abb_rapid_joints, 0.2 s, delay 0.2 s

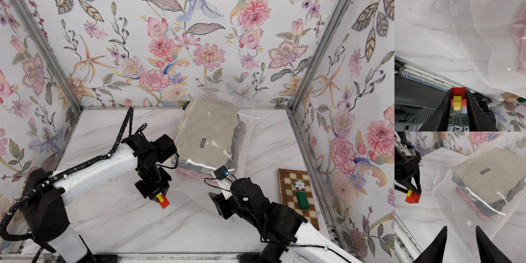R joints 48 38 34 -32 9 7, 186 -131 186, 65 48 -59, 60 -80 0, 53. L joints -44 98 81 -75 12 -84, 189 65 141, -16 -13 -98, 64 -77 -1, 27. Camera -133 -67 876, 64 0 -77, 0 -100 -1
T_ROB_R: MoveAbsJ [48.3,38.1,33.6,-32.3,9.1,6.7], vmax, fine, tool0;
T_ROB_R: g_MoveTo 52.8;
T_ROB_L: MoveAbsJ [-44.4,98.3,81.3,-75.0,12.1,-84.5], vmax, fine, tool0;
T_ROB_L: g_MoveTo 26.9;

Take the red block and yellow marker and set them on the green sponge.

T_ROB_R: MoveAbsJ [67.8,45.0,30.9,-21.4,25.5,17.0], vmax, fine, tool0;
T_ROB_R: g_MoveTo 53.6;
T_ROB_L: g_MoveTo 16.2;
